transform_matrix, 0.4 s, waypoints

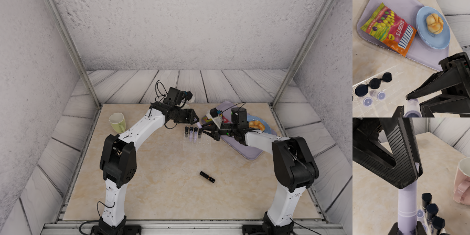R 423 -65 166, 29 91 -31, 94 -33 -11, 15. L 438 -28 214, 30 -71 -64, -48 -69 54, 16. Camera -135 61 887, 66 0 -75, 0 -100 0
right matrix: 0.205 0.936 0.286 0.423 0.259 -0.334 0.906 -0.065 0.944 -0.112 -0.311 0.166; gripper: 0.015
left matrix: 0.825 -0.480 0.298 0.438 -0.148 -0.692 -0.706 -0.028 0.545 0.539 -0.642 0.214; gripper: 0.016

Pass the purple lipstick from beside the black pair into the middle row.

right matrix: 0.193 0.938 0.286 0.425 0.256 -0.330 0.909 -0.064 0.947 -0.102 -0.304 0.171; gripper: 0.000
left matrix: 0.834 -0.477 0.278 0.434 -0.160 -0.691 -0.705 -0.029 0.529 0.543 -0.652 0.207; gripper: 0.000
